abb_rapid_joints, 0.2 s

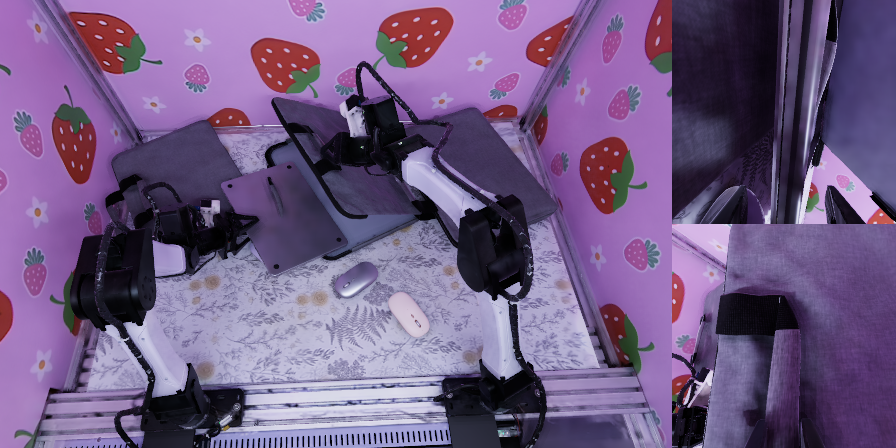R joints 25 124 106 -20 -26 29, 514 6 186, 46 69 -55, 33 -71 -62, 20. L joints 6 113 43 28 57 -55, 401 204 50, 50 -79 -36, 22 -29 93, 47. Camera -89 5 910, 49 -1 -87, -4 -100 -2
T_ROB_R: MoveAbsJ [24.7,123.5,105.5,-19.5,-26.1,28.8], vmax, fine, tool0;
T_ROB_R: g_MoveTo 19.7;
T_ROB_L: MoveAbsJ [5.7,112.6,43.1,28.1,56.6,-55.3], vmax, fine, tool0;
T_ROB_L: g_MoveTo 46.8;

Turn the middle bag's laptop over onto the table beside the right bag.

T_ROB_R: g_MoveTo 0.0;
T_ROB_L: MoveAbsJ [4.2,113.5,44.4,32.4,54.1,-59.6], vmax, fine, tool0;
T_ROB_L: g_MoveTo 48.1;
